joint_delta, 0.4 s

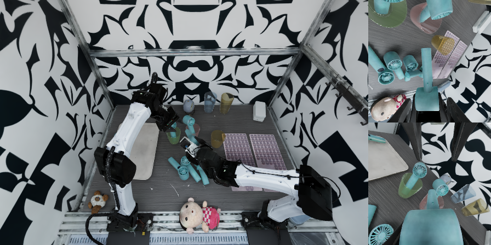R joints 63 84 51 9 38 -23, 289 19 219, 88 36 -32, 48 -66 57, 53. L joints -20 107 117 -80 32 -51, 353 89 266, 8 -59 -80, 41 -71 57, 45. Camera -119 66 887, 62 -1 -78, -1 -100 0

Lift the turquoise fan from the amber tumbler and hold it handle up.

R514515508580529481487 L492520523481511495499
